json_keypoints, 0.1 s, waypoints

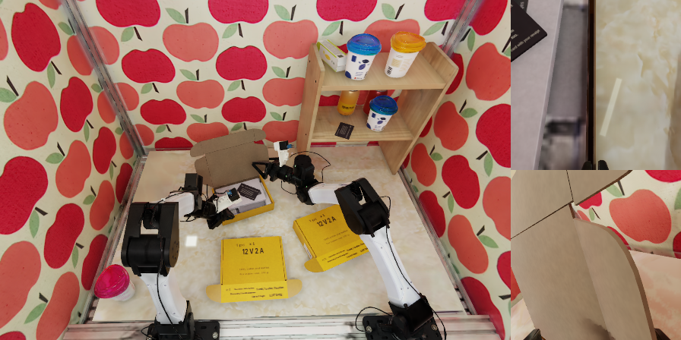R 554 71 115, 53 85 -3, 72 -46 -52, 70. L 361 181 52, 21 -65 -73, -95 -31 1, 3. Camera -132 100 888, 64 -1 -77, -3 -100 -1
{"right": {"points": [490.8, -31.3, 117.6, 521.7, 91.3, 137.9, 586.0, 50.1, 91.2]}, "left": {"points": [335.9, 259.7, 138.9, 350.0, 177.6, 51.7, 371.8, 184.7, 51.6]}}

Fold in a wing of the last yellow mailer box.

{"right": {"points": [453.3, -42.0, 129.7, 484.6, 80.6, 150.1, 549.4, 38.6, 103.3]}, "left": {"points": [337.8, 261.8, 139.0, 353.2, 179.7, 52.2, 372.3, 185.8, 52.2]}}
